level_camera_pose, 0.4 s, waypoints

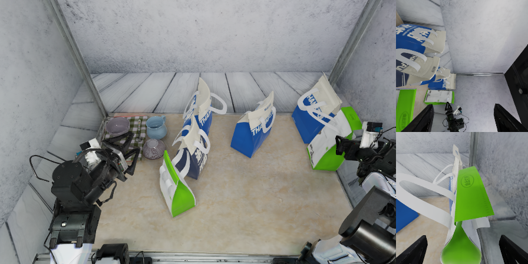R 567 637 521, 9 28 96, 100 -1 -9, 91. L -189 486 383, 48 0 88, 0 -100 0, 71. Camera 870, -1 75 66, 100 1 0
R642659380509528596600499491091 L453622346548500588500400500071

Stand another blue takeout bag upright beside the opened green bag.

R627660364539542582590504456091 L453622346549500587500400500070
